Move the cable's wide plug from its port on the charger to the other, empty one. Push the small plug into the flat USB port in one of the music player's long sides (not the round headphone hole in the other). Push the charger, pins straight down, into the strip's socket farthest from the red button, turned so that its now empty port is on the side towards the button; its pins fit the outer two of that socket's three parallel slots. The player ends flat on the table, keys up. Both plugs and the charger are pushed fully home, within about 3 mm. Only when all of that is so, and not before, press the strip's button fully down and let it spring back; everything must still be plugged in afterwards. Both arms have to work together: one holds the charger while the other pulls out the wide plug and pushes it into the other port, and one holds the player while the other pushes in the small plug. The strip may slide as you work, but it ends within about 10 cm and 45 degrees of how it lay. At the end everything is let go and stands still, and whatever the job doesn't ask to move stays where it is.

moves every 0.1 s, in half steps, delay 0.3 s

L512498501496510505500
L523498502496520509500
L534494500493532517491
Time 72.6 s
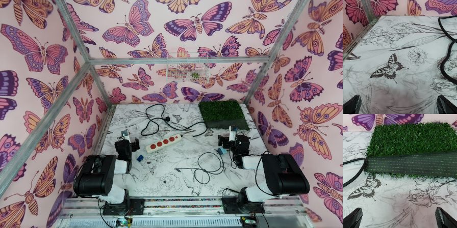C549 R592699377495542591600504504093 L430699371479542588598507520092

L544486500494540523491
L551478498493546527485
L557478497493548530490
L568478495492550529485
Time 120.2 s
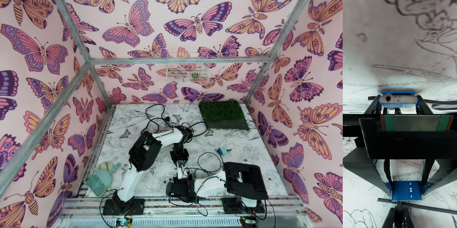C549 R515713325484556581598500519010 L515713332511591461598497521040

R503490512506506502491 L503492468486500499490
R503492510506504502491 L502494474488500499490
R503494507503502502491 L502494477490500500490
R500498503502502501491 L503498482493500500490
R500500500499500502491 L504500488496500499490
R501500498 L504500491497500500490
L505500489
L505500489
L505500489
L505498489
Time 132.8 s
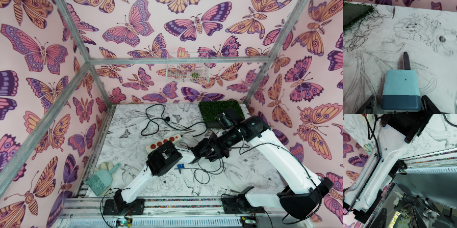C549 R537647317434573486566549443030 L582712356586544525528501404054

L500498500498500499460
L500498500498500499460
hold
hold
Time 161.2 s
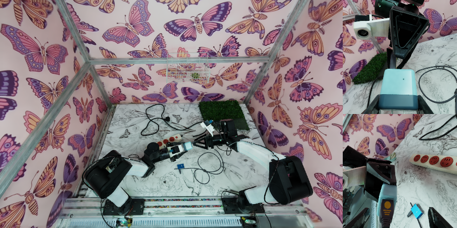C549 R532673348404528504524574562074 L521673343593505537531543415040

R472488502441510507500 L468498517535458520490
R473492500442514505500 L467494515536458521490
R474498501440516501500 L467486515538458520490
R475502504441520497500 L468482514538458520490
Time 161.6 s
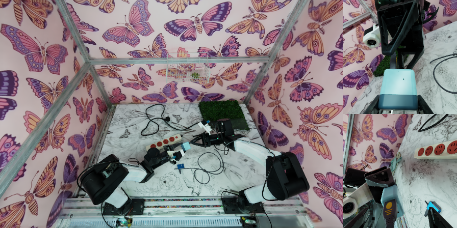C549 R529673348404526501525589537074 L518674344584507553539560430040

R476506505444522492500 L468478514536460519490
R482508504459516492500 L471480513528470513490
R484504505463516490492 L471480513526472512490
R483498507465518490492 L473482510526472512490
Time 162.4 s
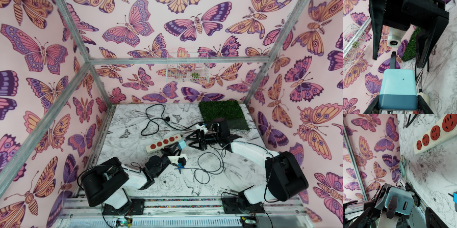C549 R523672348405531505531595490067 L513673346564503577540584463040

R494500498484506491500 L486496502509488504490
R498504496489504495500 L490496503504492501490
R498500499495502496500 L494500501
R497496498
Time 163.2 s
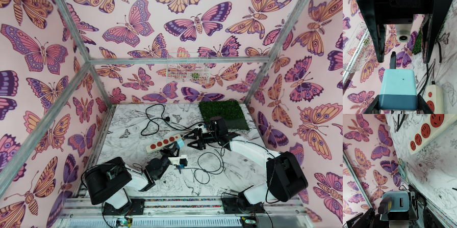C549 R521672348408538507535590473061 L510672347555500583536590476040

hold
hold
hold
hold
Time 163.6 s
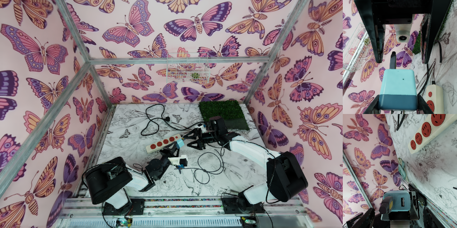C549 R521671348408539507536590473061 L510672347555499584537590477040

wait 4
R490502500
R480506500500496500500
R480506500
R479508505
R480516508500498500500
R477522508
R477520508
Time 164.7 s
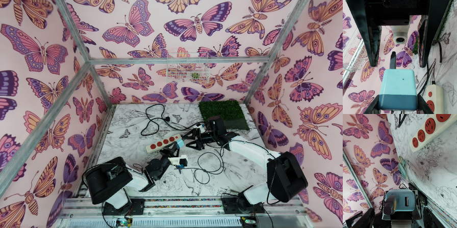C549 R519670347408538505536590475061 L510672347555499584537590477040

R479518509500498500500
R477516511
R480516510
R486516509499500502492
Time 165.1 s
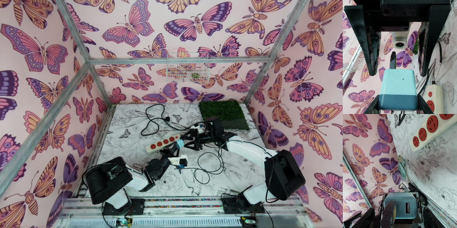C549 R516671346408538504536590476061 L510672347555499584537590477040

R491514509497500500492
R496514509
R495516506
R497516508
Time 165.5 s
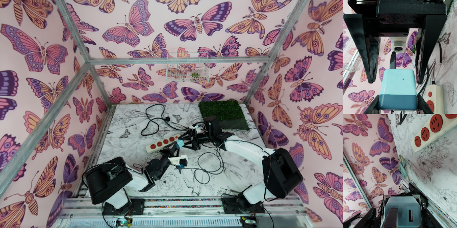C549 R514671347407538504536590476055 L510672347555499584537590477040

R496514505
R498506503
hold
R500498500502500501460
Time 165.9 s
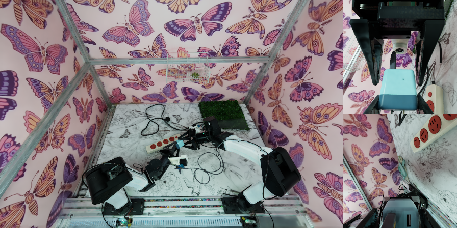C549 R513673347408538503536590475053 L510672347555499584537590477040

R500500500500500500460
R500500500500500500460
R500500500500500500460
R500500500500500500460
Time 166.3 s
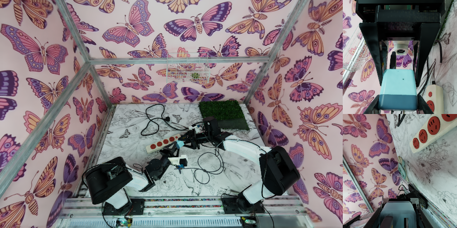C549 R513673348408538503536590475041 L510672347555499584537590477040

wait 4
L500502500500500500518
L500500500500500500518
L500500500500500500517
hold
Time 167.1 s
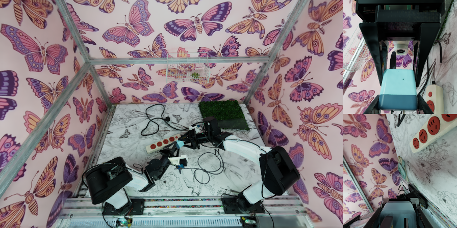C549 R513673348408538503536590475041 L510672347555499584537590477040

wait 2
L491500486
L481502472
R494504508 L468500462500504500500
R487510518501500498490 L461490465501504498500
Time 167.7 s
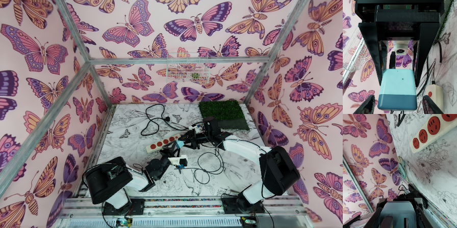C549 R513673348408538503536590475041 L510673346555499584537590477057

R470518538504498495490 L457496491496510502500
R454522553506498495490 L458510517491516506500
R445526559507498493490 L458524534486520509500
R442528557509498491490 L458544531481528513500
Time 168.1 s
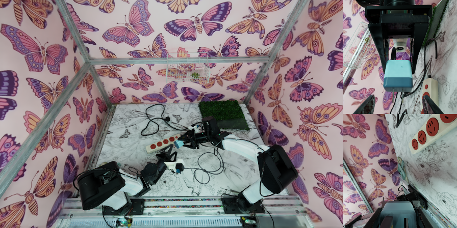C549 R512675349408539503537589474041 L505673341556500583536590476057

R440526555510498490490 L459554522475534514500
R441524554510498490490 L457556518473536513500
R443526548508498486490 L459552509472538512500
R447530543507498483490 L458548507473540510500
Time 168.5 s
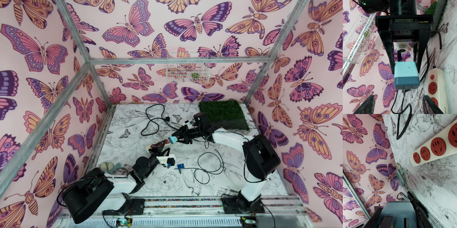C549 R503679359409541502539589476041 L494674348558504581534589471057

R449532540507496480490 L457538508474540508500
R451532531508496479490 L456530510474540506500
R451534526509496474490 L454536509471540506500
R454534519509496474490 L453540503468538504500
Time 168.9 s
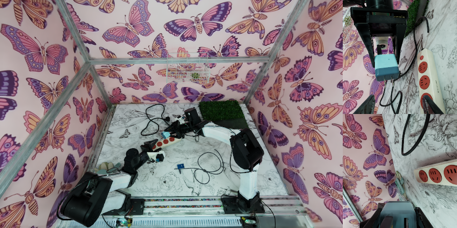C549 R492681368410544503543588482041 L482683354564519574527585455057

R456534513513496468490 L450544498463534500500
R463534507515494462490 L445544495458530497500
R476532502513494465490 L458536489464524496500
R483534493517494460490 L466530483461520492500
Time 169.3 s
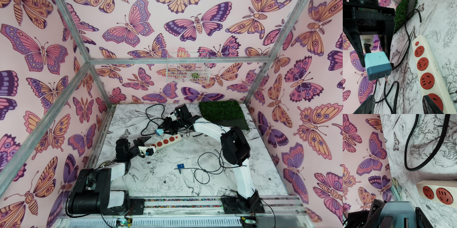C549 R482682374414551504550586489041 L471687359570530564520579442057

R492540484518494454490 L470528476458516489500
R491538481524494450490 L466524478455508487500
R493536475526494447490 L468518479455502487500
R501538471527494446490 L479516475455500484500
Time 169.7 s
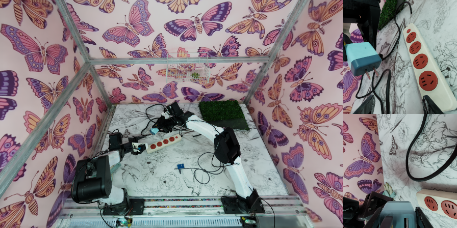C549 R475682376421561507561579499041 L462692362574540554515568428057

R509540474530494445490 L481514479455498484500
R518544476531494443490 L480516483456496483500
R522544476533496445490 L478516486456494483500
R524542478534496446490 L477520488457492481500
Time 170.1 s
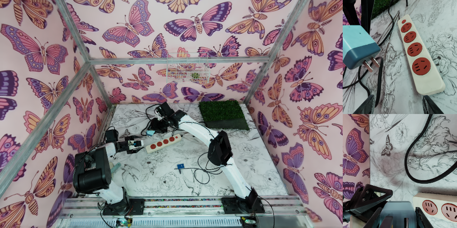C549 R469682373433573514574566513041 L456696363575548546518552416057

R524540478536496447490 L477522491457492481500
R521536481539494449490 L477524494455494480500
R522534484539494449490 L477526498456494478500
R524532490541496451490 L480526498458494477500
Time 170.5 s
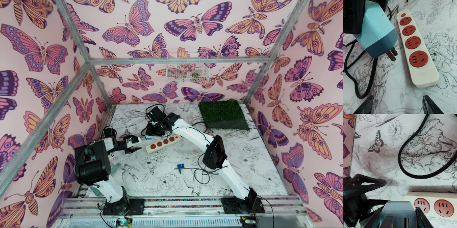C549 R468684368448582525585546526041 L452699363576551539524534409057

R524530498537496455490 L485524494461494479500
R528528503531498461490 L491514491468496479500
R529532508522500469490 L497502490477496484500
R527536510513502475490 L498494489483498485500
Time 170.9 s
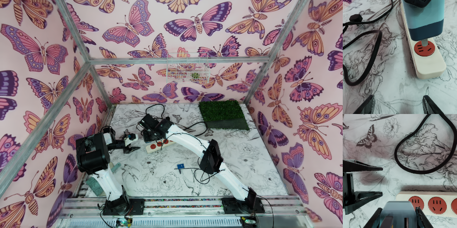C549 R467686364461584538590525537041 L448705366578553533529516406057

R526540509510502480490 L500490490487498488500
R520538507507502483490 L499490492488498489500
R518538503506502485490 L499490492488498489500
R512526504505502489490 L500490490491498489500
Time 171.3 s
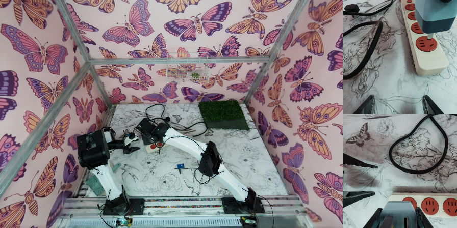C549 R468688364469583545591512540041 L448708366580553529530507405057

R512522504507500490490 L499490492491498489500
R513518502504500491490 L500490490493498490500
R514514501504500491490 L503490492494498491500
R510502503506500492490 L506492495497500493500
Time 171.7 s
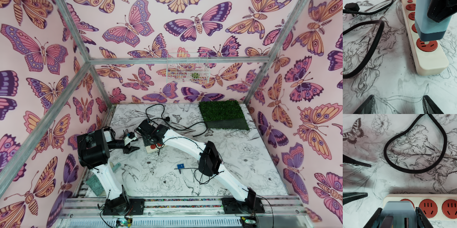C549 R469692364471584546591509540041 L447708366580553528531504405057

R512500501506502492490 L504494498
R513502502506502492490
R513502499503500492490
R510502500502500494490
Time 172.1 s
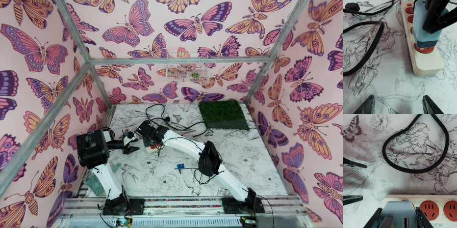C549 R469694365472584546591508540041 L447707365582551527532500405057

R507498500
R506496499
R504496498
R504498498
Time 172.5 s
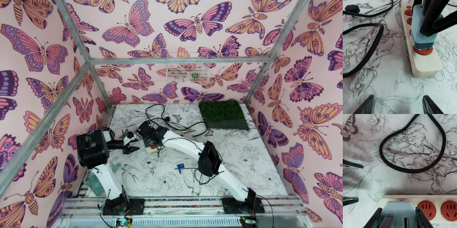C549 R470694365474584548591505540041 L448706365582550527531500405057

R502496497
R501496498
R501494498
R500494500
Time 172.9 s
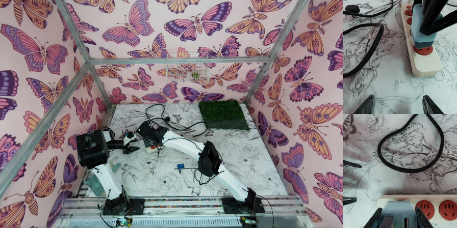C549 R471695365475584548592504540041 L447706365582550527531500405057

R500494500
R497490500
R497490500
R497490500
